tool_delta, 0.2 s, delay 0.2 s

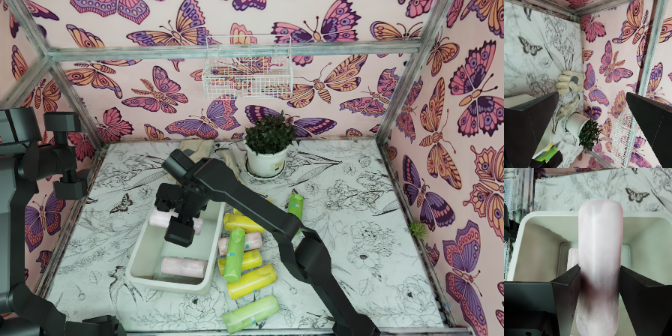R -205 690 384, -52 85 -1, 9 7 99, 34. L -400 508 472, 0 62 78, 2 -78 62, 86. Camera 883, -1 77 63, 100 1 0

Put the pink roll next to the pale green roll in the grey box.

R487502523503494502494 L500500500
